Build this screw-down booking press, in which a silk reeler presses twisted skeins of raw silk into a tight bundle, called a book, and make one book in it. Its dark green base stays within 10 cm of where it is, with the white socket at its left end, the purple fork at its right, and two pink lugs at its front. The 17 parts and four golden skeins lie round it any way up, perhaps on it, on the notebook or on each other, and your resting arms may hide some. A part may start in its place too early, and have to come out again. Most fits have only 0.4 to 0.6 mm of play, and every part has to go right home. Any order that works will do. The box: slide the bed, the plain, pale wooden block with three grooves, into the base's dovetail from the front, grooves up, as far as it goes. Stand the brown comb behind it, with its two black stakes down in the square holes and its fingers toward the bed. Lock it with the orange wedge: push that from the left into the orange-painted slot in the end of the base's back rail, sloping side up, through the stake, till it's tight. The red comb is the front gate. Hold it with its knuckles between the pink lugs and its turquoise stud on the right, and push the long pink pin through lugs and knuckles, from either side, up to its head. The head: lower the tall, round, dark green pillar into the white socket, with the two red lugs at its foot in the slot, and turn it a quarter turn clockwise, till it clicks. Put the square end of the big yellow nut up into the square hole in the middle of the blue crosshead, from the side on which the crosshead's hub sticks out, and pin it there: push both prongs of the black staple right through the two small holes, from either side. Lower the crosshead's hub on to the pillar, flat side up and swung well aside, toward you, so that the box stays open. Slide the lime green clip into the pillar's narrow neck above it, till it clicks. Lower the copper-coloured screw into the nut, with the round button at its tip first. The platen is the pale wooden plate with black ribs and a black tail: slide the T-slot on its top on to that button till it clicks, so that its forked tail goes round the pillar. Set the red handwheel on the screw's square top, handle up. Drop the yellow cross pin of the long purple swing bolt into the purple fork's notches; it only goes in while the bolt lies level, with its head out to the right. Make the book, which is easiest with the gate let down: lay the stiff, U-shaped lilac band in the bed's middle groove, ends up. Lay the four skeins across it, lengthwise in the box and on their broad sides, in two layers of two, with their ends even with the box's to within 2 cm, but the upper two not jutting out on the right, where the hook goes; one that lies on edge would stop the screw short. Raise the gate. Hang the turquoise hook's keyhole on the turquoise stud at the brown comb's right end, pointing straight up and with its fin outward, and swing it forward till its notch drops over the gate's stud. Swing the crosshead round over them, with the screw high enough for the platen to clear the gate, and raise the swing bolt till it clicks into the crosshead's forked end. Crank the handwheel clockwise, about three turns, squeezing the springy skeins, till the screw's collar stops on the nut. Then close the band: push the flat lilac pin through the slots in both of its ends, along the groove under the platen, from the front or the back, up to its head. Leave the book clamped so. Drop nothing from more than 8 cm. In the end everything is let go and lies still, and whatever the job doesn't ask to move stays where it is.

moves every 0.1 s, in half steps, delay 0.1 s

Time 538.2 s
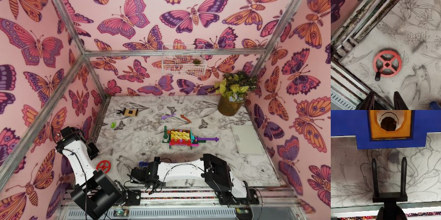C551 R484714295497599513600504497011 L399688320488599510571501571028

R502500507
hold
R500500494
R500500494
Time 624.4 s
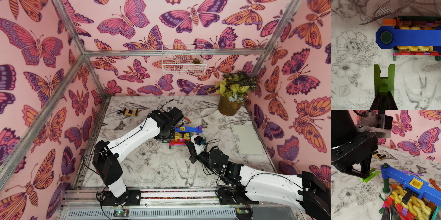C551 R524672333434515573574500567000 L495679346500597524600501495009

L502496500
L502494500
L502496500
L502496499
L502496500
L500496500
L500496500
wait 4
L502504507498500500508
L503508513496500501500
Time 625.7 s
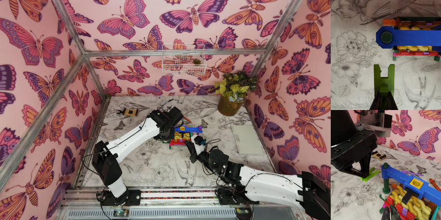C551 R524672333434515573574500567000 L495679346500597525600501495009

L505510514
L504512517
L506520518493502502500
L504522517491502502500
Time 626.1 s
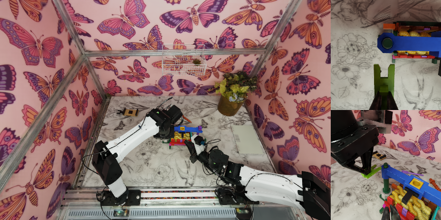C551 R524672333434515573574500567000 L495678348501597526600500497010

L506520518493504502500
L506518516493504502500
L509518515493506502500
L508518510493506502500
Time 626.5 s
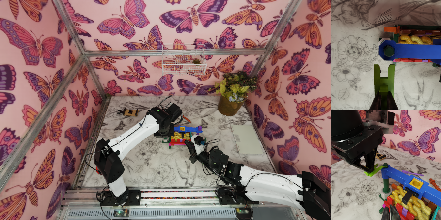C551 R524672333434515573574500567000 L495678351501597525600500498010

L505520505493506502500
L505518503493504502500
L505518503493504502500
L504518501493504502500
